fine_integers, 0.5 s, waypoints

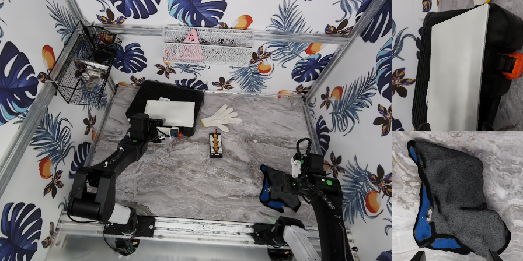R 172 -327 137, 30 -5 -95, -13 -99 1, 51. L 416 207 147, 76 -36 -54, -60 -9 -79, 46. Camera -90 38 944, 52 2 -85, 6 -100 1
17210,-32707,13699,30728,-1941,4709,5112,41622,20711,14681,-16582,18332,-12498,4555

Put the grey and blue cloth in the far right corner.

17236,-32720,13671,30714,-1944,4704,5236,36834,22255,16973,-20971,14526,-13764,7882
